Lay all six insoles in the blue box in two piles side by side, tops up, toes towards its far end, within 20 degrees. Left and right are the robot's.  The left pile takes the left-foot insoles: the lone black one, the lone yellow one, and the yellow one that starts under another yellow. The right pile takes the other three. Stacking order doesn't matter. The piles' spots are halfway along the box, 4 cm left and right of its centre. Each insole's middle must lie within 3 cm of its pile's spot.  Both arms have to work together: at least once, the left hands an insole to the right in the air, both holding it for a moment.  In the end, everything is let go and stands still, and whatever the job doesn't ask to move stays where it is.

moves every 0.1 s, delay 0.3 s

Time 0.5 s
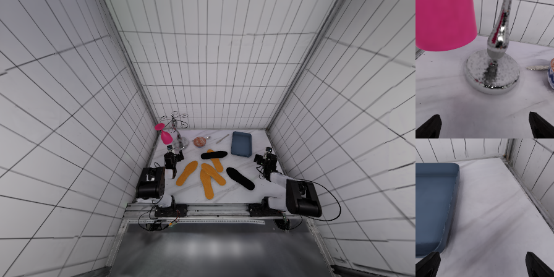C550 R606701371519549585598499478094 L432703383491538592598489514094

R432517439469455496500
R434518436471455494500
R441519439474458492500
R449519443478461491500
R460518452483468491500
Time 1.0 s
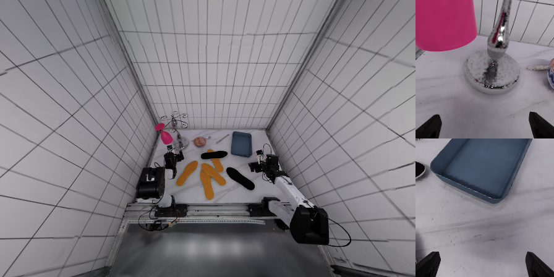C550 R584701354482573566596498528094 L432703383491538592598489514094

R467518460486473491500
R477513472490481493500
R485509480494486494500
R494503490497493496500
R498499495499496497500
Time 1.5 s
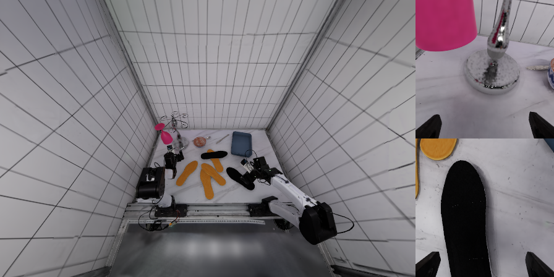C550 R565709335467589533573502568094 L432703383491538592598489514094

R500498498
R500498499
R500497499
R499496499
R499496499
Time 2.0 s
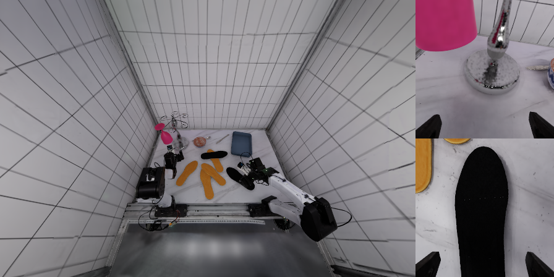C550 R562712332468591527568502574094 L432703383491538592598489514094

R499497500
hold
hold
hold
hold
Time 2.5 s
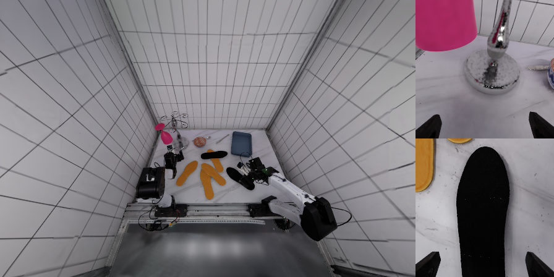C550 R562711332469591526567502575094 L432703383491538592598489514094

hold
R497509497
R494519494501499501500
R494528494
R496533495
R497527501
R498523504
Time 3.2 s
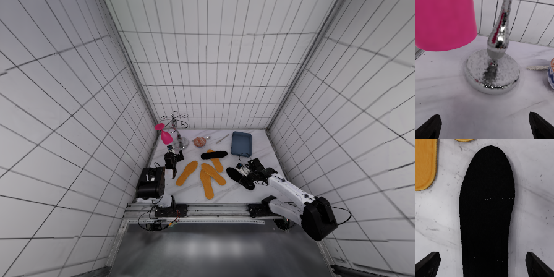C550 R561713330469591525565501576094 L432703383491538592598489514094

R498517504
R499514503
R500513502
R500514500
R501512499
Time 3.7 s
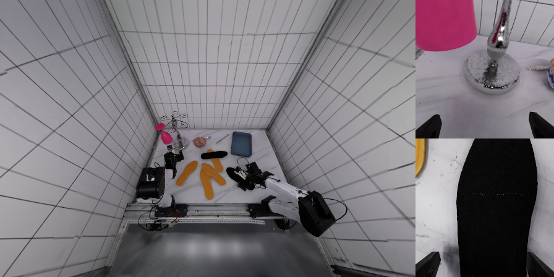C550 R560722329468591525564501577094 L432703383491538592598489514094

R501509498
R501507498
R502508497
R502508496498501500479
R502509496498501500479
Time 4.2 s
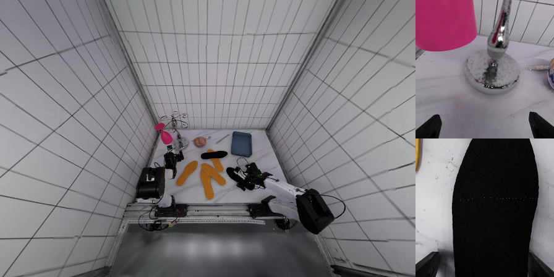C550 R560724331468591527564500576094 L432703383491538592598489514094

R502507496498501500460
R504507495498501499460
R505507494497501498460
R505507493497501498460
R505499493497501498460
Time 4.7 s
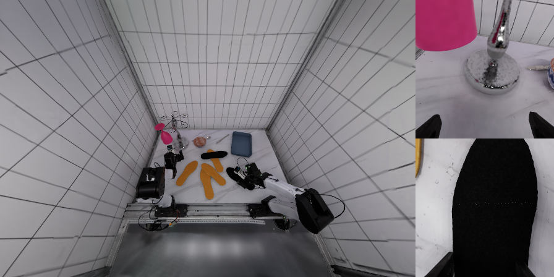C550 R559724331466590528565500576055 L432703383491538592598489514094

R505491493497501498460
R505475496497500498490
R505461499497500498490
R503451510
R504452515
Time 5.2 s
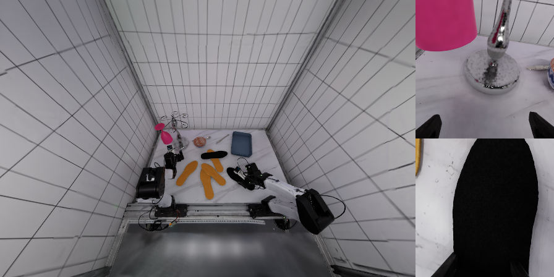C550 R560723330467590527565501576051 L432703383491538592598489514094

R506464512
R505475507497498499490
R502485500497497500490
R500490498498497501490
R498491499
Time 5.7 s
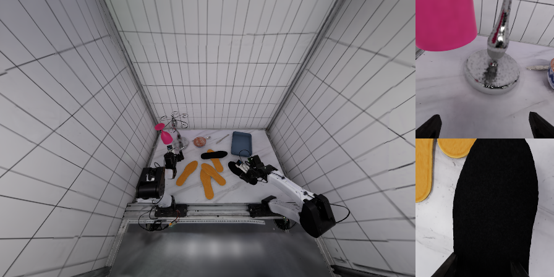C550 R561708336469591528567499575051 L432703383491538592598489514094

R497490501
R497490502
R497490503501499503490
R497491503
R498494501
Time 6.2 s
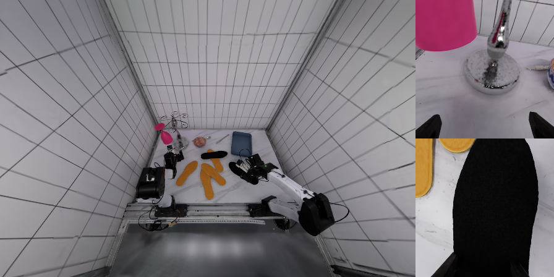C550 R562708335470592525566501575051 L432703383491538592598489514094

R499497500
hold
hold
R500498501
hold
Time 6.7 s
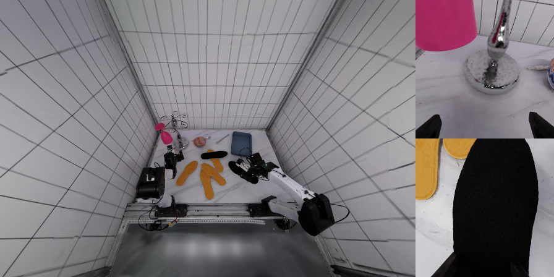C550 R561706336468591525565502576051 L432703383491538592598489514094

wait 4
R502497510500504500490
R503494521500508500490
R506490541499515500490
R509491555498521500490
R512493570499528500490
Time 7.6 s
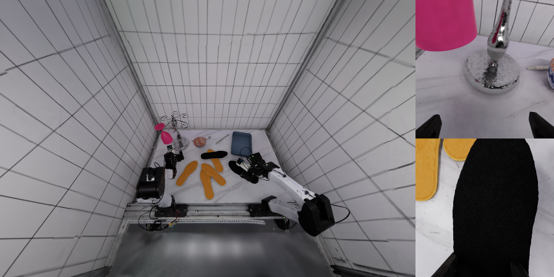C550 R561704337468591526566502575051 L432703383491538592598489514094

R514495579500533500490
R515499584500536500490
R516501587500537500490
R517503586500538500490
R518503585500539500490
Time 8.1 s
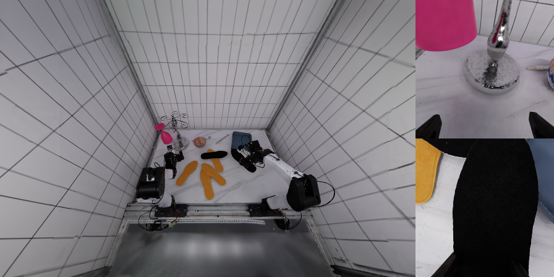C550 R564700361475591532584504554051 L432703383491538592598489514094

R518504579500538500490
R518507571499536500490
R518510555497532499490
R517512544496528499490
R515514529495522498490
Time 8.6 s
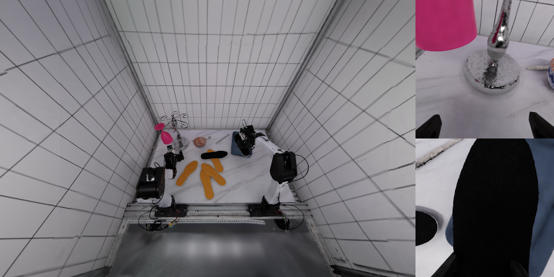C550 R568698397488590542599506515051 L432703383491538592598489514094

R513515519495518498490
R511516507494512497490
R509516501495508497490
R508516497495506497490
R507515498496505497490
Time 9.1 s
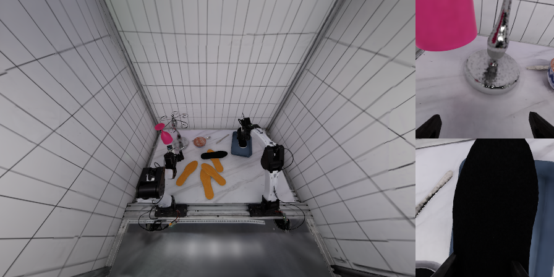C550 R570697414497590544599509488051 L432703383491538592598489514094

R507514499497504497490
R507514500498503497490
R505513500498502497490
R504510500498502498490
R502507500
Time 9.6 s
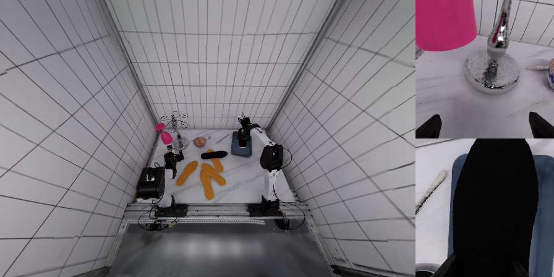C550 R571698414500591542598508484051 L432703383491538592598489514094

R501504500
hold
R499498500
R499498500
hold
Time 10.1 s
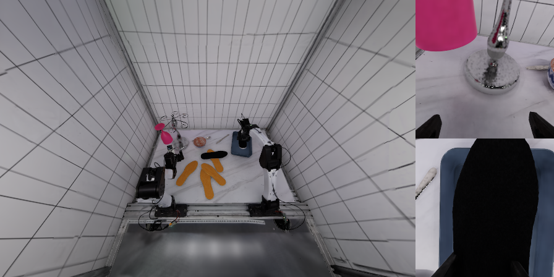C550 R573701414503592540598505481051 L432703383491538592598489514094

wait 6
R492501502
R484503504
R480509506501501500490
R476516507
R479526504
R486530505
R494532505
R498535503
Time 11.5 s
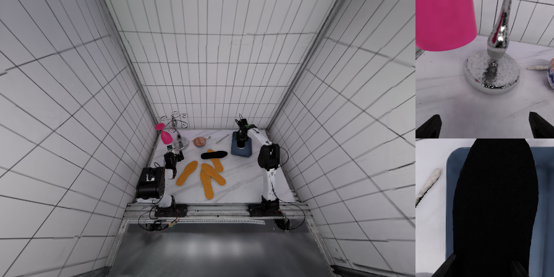C550 R569703415503592540598506480051 L432703383491538592598489514094

R497536504
R497535504
R497529505
R497525504
R497517504502500500514
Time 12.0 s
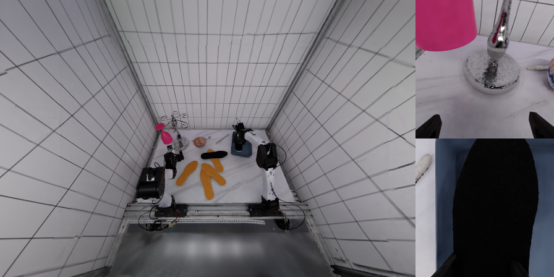C550 R567714415503592539598505480051 L432703383491538592598489514094

R497512503501501500511
R497509502501500499510
R498509501
R498509500
R498509499
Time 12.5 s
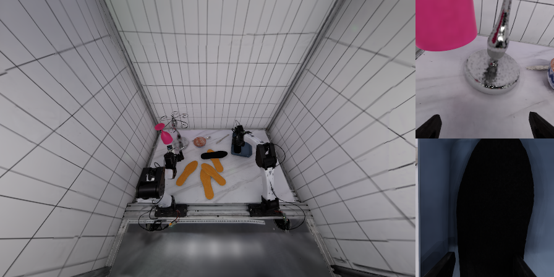C550 R567720416503591540598506480061 L432703383491538592598489514094

R497509498
R497507498
R497504499
R499500499
hold
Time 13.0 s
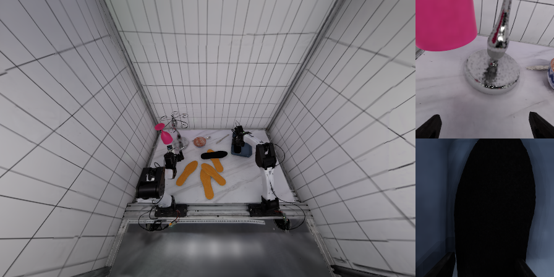C550 R567721416504591541598505479061 L432703383491538592598489514094

hold
hold
hold
R500488500
R501477499
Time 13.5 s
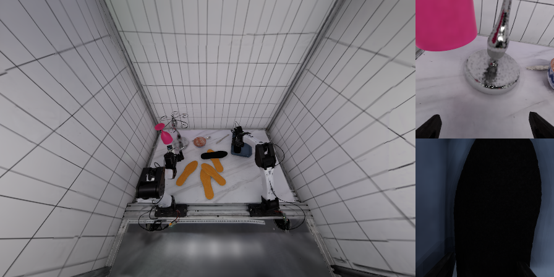C550 R566722416504591541598505480061 L432703383491538592598489514094

R501460498
R501443498
R501436499
R502436496
R495449490498505502500
R487461485495509504500
R471473477490517507508
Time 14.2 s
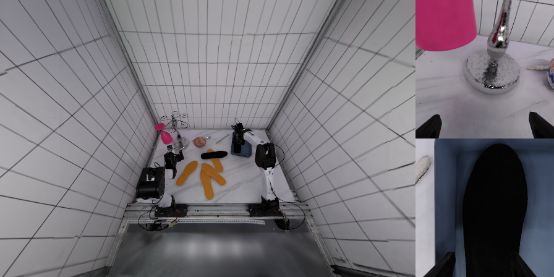C550 R566713417504592540598504479061 L432703383491538592598489514094

R459490469485524510508
R449504460480531513512
R445513452476536516508
R443511449475539520511
R442506448477541522507
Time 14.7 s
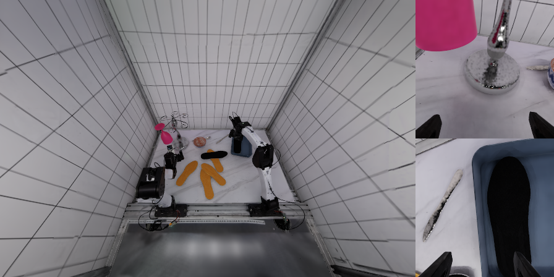C550 R555699415502593537593512466070 L432703383491538592598489514094

R442506447477541523510
R441508448478542523507
R442513455479540520506
R443509463482538519500
R449499477487534517500
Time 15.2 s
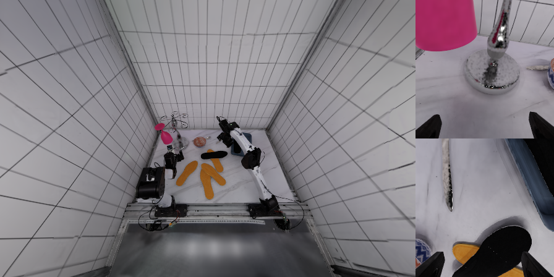C550 R530704400490598517567519428086 L432703383491538592598489514094

R458504481486530514500
R470505485487523510500
R478509488488518508500
R488508491490512505500
R494503493493507503500
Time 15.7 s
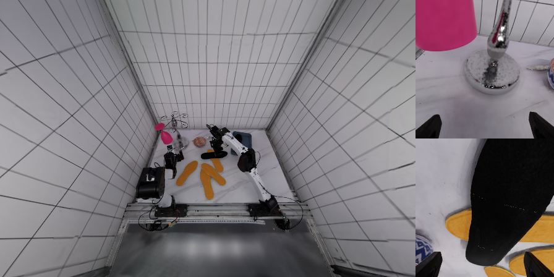C550 R510710388477597504531511406090 L432703383491538592598489514094

R498501494495504501500
R499500495496502501500
R499499495497502501500
R499498495497501501500
R500499495
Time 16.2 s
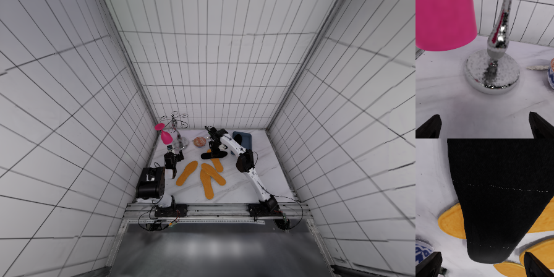C550 R506713387473596501519506402090 L432703383491538592598489514094

R500499496
R501500496
R502501497
R502502498
R501502499
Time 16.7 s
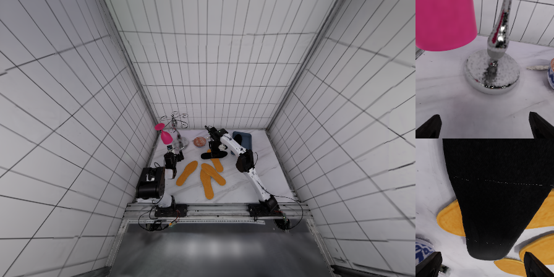C550 R506712386472596500518505402090 L432703383491538592598489514094

hold
hold
hold
hold
hold
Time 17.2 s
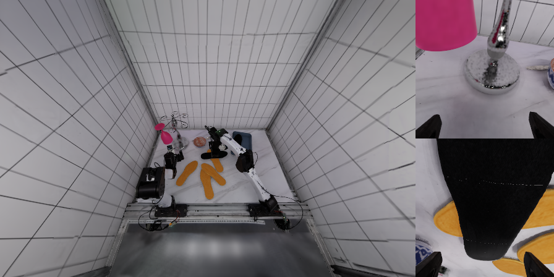C550 R506712385472596498518504402090 L432703383491538592598489514094

R501507499499500499500
R501515497497500497500
R501522497497500497500
R501527497497500497500
R501521498
R498514502
R496507504
R496505505503500501500
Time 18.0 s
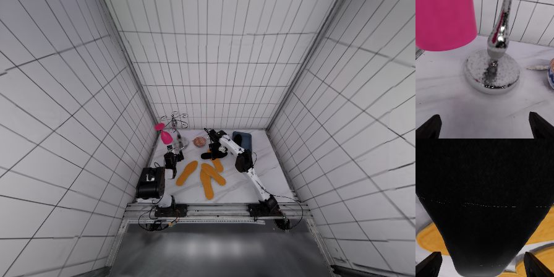C550 R507720384476597493518498402090 L432703383491538592598489514094

R497507503
R497510503
R497510503
R497509503
R497509503
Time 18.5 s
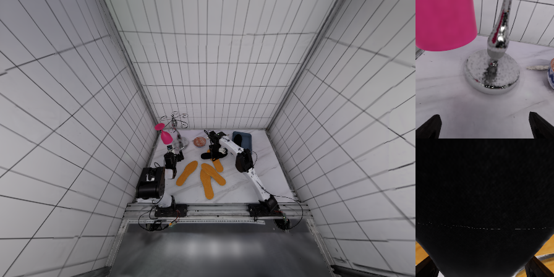C550 R507722383476597492518497402090 L432703383491538592598489514094

R497509503
R497509503501500501489
R497509503501500501489
R497509502501500500460
R499508499500500500460
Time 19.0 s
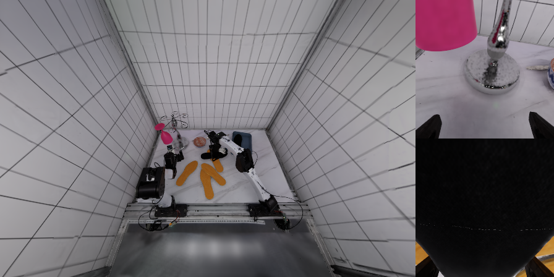C550 R507722383476597493518497402088 L432703383491538592598489514094

R501508496498500499460
R501507496498500499460
R501499496498500499460
R501491496
R503476497
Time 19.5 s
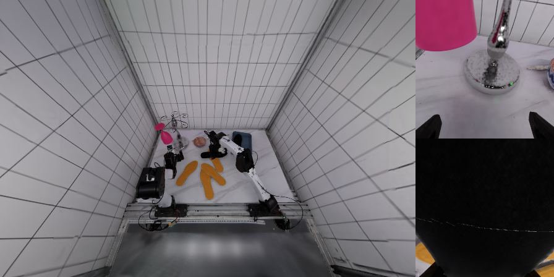C550 R506723385474597497518501402067 L432703383491538592598489514094

R505460498500500500490
R512450501502500502490
R520447501503500502490
R522456501503500502490
R520453505506499504490
